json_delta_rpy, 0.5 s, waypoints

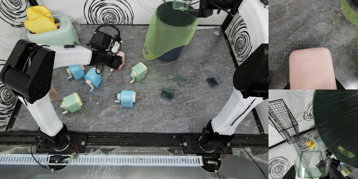R 478 -210 328, 55 73 -40, -47 -13 -87, 54. L 409 97 57, 53 -32 -79, -50 -86 1, 56. Camera -129 -1 703, 49 0 -87, 1 -100 0

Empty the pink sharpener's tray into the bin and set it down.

{"right": {"position": {"x": 6.2, "y": -1.7, "z": 6.7}, "rotation": {"roll": -43.6, "pitch": -32.1, "yaw": 36.5}, "grip": 0.54}, "left": {"position": {"x": 5.2, "y": -1.5, "z": 2.6}, "rotation": {"roll": -0.3, "pitch": -1.8, "yaw": 0.5}, "grip": 0.44}}
